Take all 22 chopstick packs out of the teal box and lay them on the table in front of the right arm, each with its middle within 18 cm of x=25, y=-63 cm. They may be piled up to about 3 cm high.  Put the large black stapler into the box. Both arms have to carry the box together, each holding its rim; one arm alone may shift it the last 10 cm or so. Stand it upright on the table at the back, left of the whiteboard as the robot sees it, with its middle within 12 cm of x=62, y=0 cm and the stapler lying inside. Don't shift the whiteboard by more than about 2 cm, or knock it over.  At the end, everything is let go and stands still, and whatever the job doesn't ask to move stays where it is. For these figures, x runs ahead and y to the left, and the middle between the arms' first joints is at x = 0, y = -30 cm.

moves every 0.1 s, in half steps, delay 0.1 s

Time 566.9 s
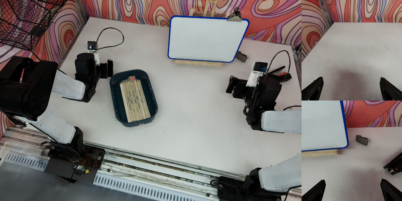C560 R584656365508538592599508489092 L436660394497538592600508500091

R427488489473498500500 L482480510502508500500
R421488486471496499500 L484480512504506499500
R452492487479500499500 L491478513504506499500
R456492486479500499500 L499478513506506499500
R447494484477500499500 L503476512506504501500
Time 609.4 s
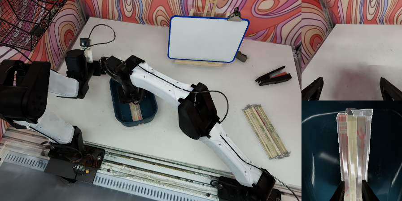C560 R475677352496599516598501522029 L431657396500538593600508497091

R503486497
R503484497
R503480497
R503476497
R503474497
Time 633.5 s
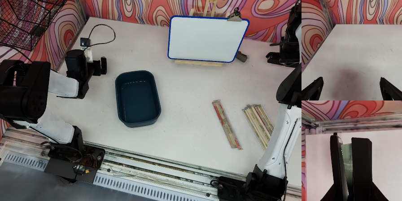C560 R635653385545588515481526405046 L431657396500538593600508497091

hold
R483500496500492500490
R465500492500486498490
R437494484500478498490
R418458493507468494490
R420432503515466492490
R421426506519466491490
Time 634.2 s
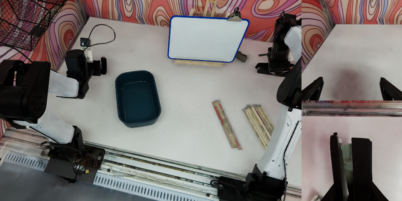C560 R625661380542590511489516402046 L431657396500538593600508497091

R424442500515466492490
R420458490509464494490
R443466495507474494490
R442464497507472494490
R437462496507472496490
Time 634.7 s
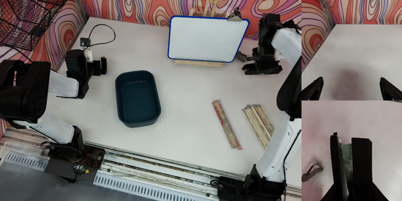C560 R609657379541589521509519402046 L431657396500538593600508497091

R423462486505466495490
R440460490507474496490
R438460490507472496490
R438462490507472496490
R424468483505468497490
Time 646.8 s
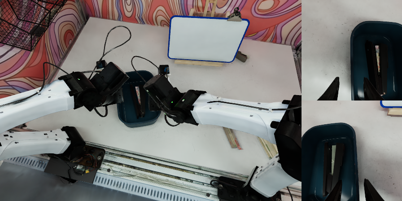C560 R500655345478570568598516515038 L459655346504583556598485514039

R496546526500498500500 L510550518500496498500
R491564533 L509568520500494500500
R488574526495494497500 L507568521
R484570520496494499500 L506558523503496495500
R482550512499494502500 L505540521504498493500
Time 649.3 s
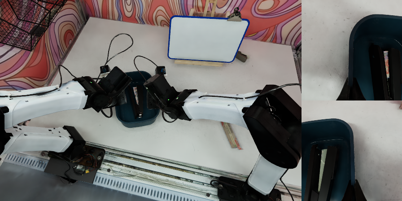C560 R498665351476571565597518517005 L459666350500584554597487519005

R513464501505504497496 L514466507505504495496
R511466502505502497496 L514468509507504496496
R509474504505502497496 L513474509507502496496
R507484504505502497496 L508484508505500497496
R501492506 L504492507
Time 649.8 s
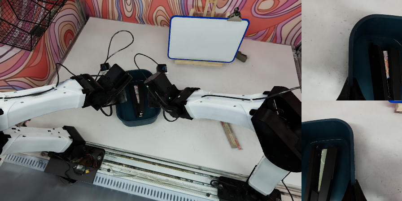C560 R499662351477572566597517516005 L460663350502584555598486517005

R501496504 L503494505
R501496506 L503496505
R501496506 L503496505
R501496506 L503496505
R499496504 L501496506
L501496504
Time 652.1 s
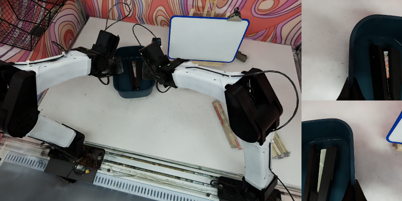C560 R495656379483569570598514511005 L456658381505582558598485513005

R480520564493500506496 L493516565495508497496
R481524566493500506496 L494520569495508497496
R481528566493502506496 L492522570493508498496
R480528562493502506496 L493524565493508498496
R480536562493500506496 L493532565493508498496
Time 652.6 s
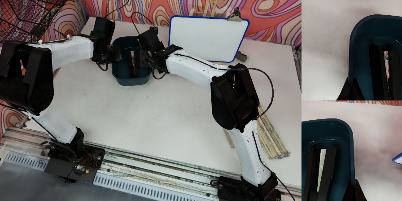C560 R493656395485569571599514508005 L454658397506581558598486510005

R480544562491500504496 L493542563493508496496
R481554556491500504496 L495552557493506496496
R482562545491500504496 L496558544493506496496
R488560519491498504496 L499556521491506496496
R492552508491498504496 L500548508493504496496
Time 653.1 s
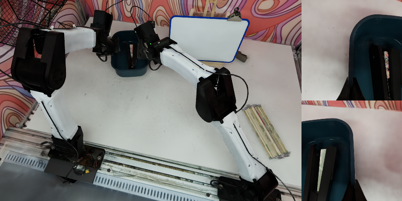C560 R490662408486569571599514506005 L451663411507582557599486508005

R494544499493498506496 L502540500493504496496
R492540500495498505496 L503536497495504497496
R492538500495498505534 L503534497495504497496
R490536500495498505534 L503532495495504497496
R489538498493496506522 L501530494495502497496
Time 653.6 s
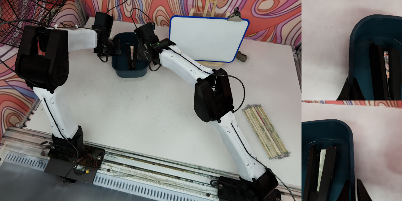C560 R491663408487569571599513505026 L451665412507582557599486507005

R489538496493496506500 L503524495497500495496
R487538497493496506500 L502524493496500493496
R489538496491496506500 L501524494494500493496
R491520488491496506500 L502524491494500493496
R493494479493496506500 L504522491495500495496
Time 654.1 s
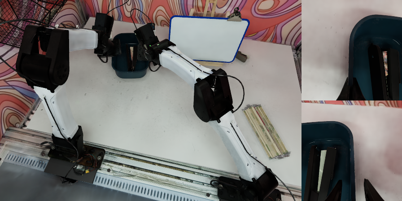C560 R490665408487569571599513505038 L451666412507582557599487506005

R499454471495498505500 L502520489493500498496
R501416463498498507500 L500518490494500499496
R499388469502498510500 L498516490494500501496
R499372469505500511500 L495504489494500501496
R499382469504500509500 L495490489494500501496
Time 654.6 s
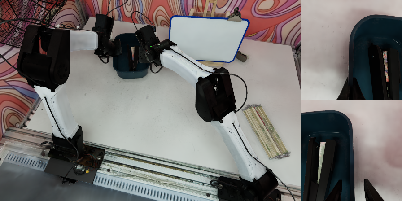C560 R492663405487572568599513505038 L452667413510581557598484507005

R499422469 L493480498495500503496
R496450474 L492470508495500503496
R494464477 L488470526495500503496
R493466479 L486472544
R491462481 L485476557
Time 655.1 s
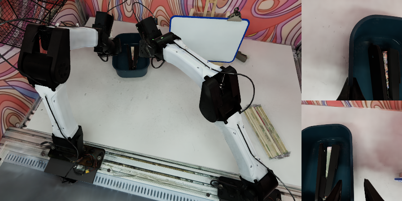C560 R493656404487571569599514504038 L452666414509583555599484507005

R490462482 L485478559
R490462484 L487478557
R493466489 L488476554
R499480496 L491476539
L491482533
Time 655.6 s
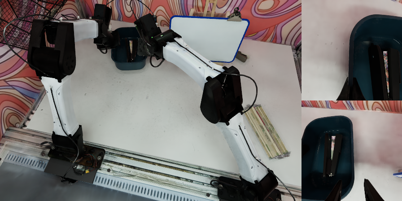C560 R491650402485570569599516505038 L449666424509583554598485508005

R502516501 L494486528
R504518501 L494488526
R502516501 L494494520
R503514503 L495498512
R503512503 L494502508
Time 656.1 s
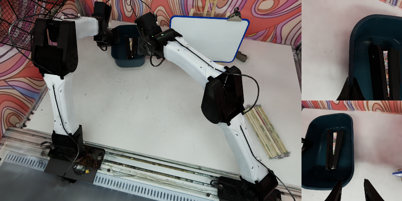C560 R491649401484570569598517505038 L449667428509583555598484508005

R501510504 L496508507
R500510502 L495512505
R499510502 L494514501
R500510502 L494514499
R500510502 L493512496
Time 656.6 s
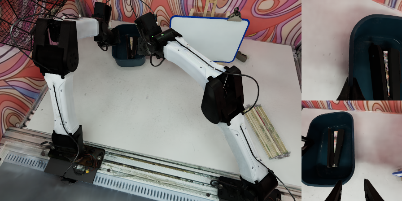C560 R491649401484571569598517505038 L449667430510582557598483507005

R499510502 L492512494495500503534
R498510500 L492512494495500503534
R498508500 L490512494495500505523
L490508494495500505500
L492506494
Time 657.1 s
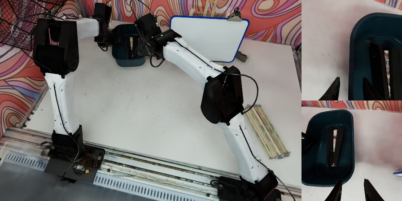C560 R491651401485571569599516505038 L449668430510582556598483507037

L495504495
L495502497
L496500499
L496498501
L499496502
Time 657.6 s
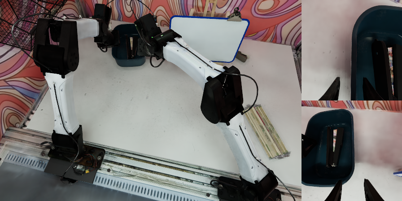C560 R491651401485571569599516505038 L449670429510584554599484507037

L499494504
L501494504
L501494504
L501494504
L501494504
L501496504
L502496501
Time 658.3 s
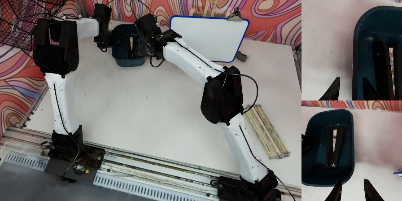C560 R491651401485571569599516505038 L448669429509583554599485507037

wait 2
L501480496
L500462490
L497428480
L495394472
L495378472506500499500
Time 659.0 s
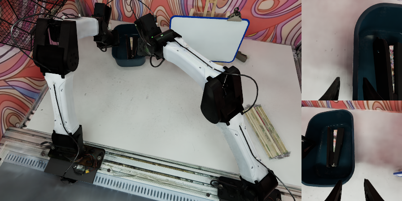C560 R491651401485571569599516505038 L448667426509585552599485507037

L496378476508500498500
L497420480
L496460482
L496486482
L497486486
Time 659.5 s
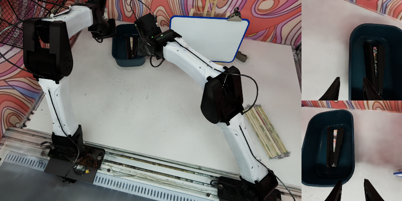C560 R491651401485571569599516505038 L448653425509583555599485507037

L498484492
L499482494
L499482494
L499482496
L500486498
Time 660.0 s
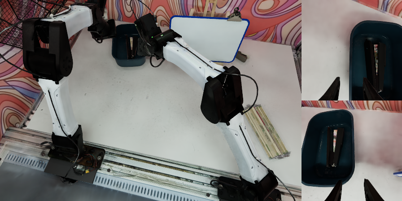C560 R491651401485571569599516505038 L448652424509584554599485507037

L500496498
L500504498
L500508498
L500508498
L500508498
L500508498
L500508498
L500506498
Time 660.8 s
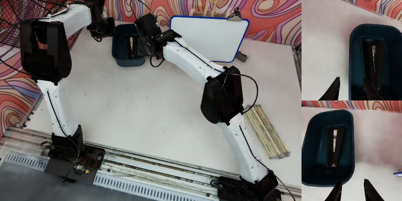C560 R491651401485571569599516505038 L448650424509583555599484507037

L500504500
hold
hold
hold
hold
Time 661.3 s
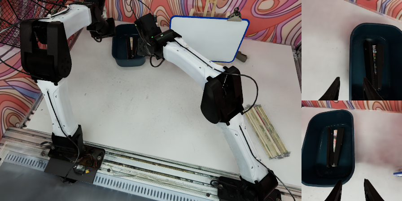C560 R491651401485571569599516505038 L448651424509583555599484507037

hold
hold
hold
hold
hold
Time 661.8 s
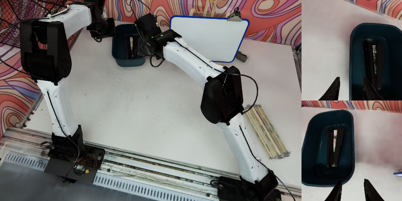C560 R491651401485571569599516505038 L448651424509583555599484507037

hold
hold
hold
hold
hold
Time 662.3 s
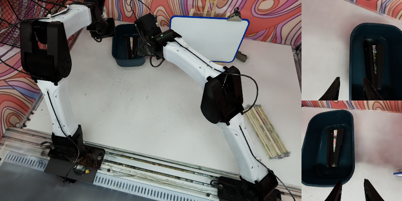C560 R491651401485571569599516505038 L448651424509583555599484507037

done
